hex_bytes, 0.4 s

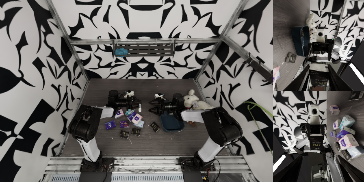R 94 628 367, -100 7 1, 7 99 -8, 80. L 19 625 392, 100 5 0, 5 -99 9, 38. Camera 801, 0 78 63, 100 0 0

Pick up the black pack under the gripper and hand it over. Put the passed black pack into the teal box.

7FC7E88218327FF7F212880380A8227EF7F380BAF6
